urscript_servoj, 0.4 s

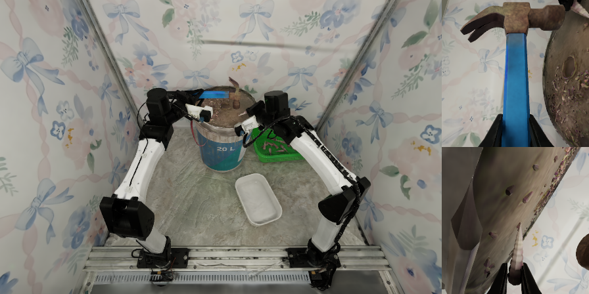R joints 30 105 117 -36 5 -111, 476 -48 386, 83 37 -42, 19 52 83, 14. L joints -8 91 96 -4 33 87, 466 149 470, 75 -66 1, -2 -4 -100, 25. Camera -119 78 884, 63 -1 -78, 0 -100 1
servoj([0.5262, 1.8387, 2.0467, -0.6332, 0.0948, -1.9324]) # right
rq_move(216) # right
servoj([-0.1340, 1.5910, 1.6745, -0.0632, 0.5804, 1.5202]) # left
rq_move(187) # left

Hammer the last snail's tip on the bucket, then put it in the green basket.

servoj([0.5298, 1.8899, 2.1743, -0.7448, 0.1098, -1.9315]) # right
rq_move(255) # right
servoj([-0.1027, 1.5880, 1.7141, -0.1415, 0.6253, 1.3665]) # left
rq_move(255) # left
